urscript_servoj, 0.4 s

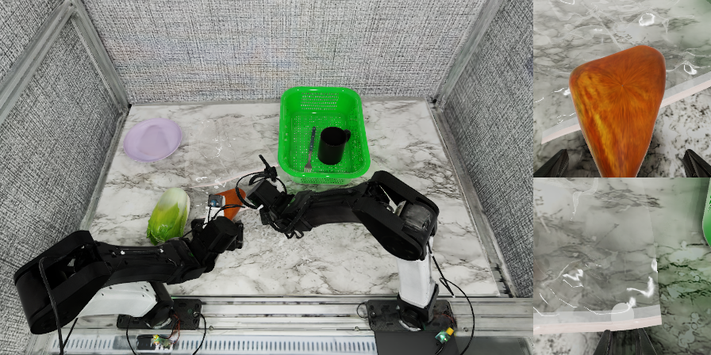R joints 56 112 62 -7 24 34, 304 24 20, 61 16 -77, 25 -97 0, 15. L joints -51 70 12 11 -35 -32, 236 166 38, 80 -9 -60, -10 -99 1, 86. Camera -174 17 863, 56 3 -83, 1 -100 -3
servoj([0.9799, 1.9628, 1.0819, -0.1256, 0.4188, 0.6016]) # right
rq_move(214) # right
servoj([-0.8931, 1.2160, 0.2069, 0.1999, -0.6120, -0.5501]) # left
rq_move(15) # left

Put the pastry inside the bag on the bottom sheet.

servoj([0.9799, 1.9628, 1.0817, -0.1277, 0.4184, 0.6020]) # right
rq_move(255) # right
servoj([-1.0190, 1.1584, 0.1358, 0.1804, -0.7657, -0.6381]) # left
rq_move(14) # left
